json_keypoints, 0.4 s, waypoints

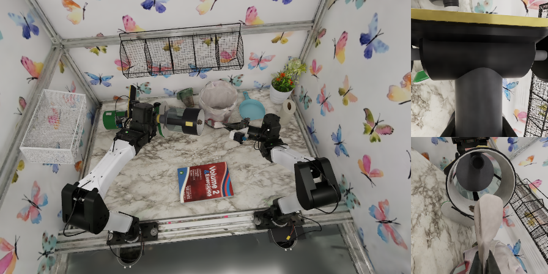R 334 -117 238, 44 90 -5, 58 -24 78, 6. L 405 198 250, 84 3 -55, 55 -8 83, 36. Camera -187 3 970, 54 -4 -84, -10 -100 -2
{"right": {"points": [281.7, -224.7, 244.0, 326.8, -113.9, 228.4, 341.7, -120.1, 248.4]}, "left": {"points": [304.7, 194.7, 316.1, 420.4, 195.6, 273.8, 389.5, 200.2, 226.9]}}

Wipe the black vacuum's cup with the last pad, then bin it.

{"right": {"points": [313.1, -195.9, 269.3, 355.4, -85.6, 245.6, 351.9, -82.0, 265.0]}, "left": {"points": [304.6, 194.8, 316.1, 410.5, 197.0, 258.7, 399.5, 198.7, 242.1]}}
